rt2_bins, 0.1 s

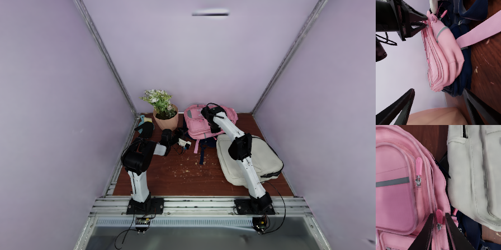R 474 -157 104, 22 -42 -88, -98 -5 -22, 19. L 445 84 96, 64 -72 -26, -18 19 -96, 84. Camera -51 61 790, 64 1 -77, 0 -100 -1

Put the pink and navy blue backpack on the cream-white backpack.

0 129 128 129 136 130 128 177 128 128 128 128 128 128 2
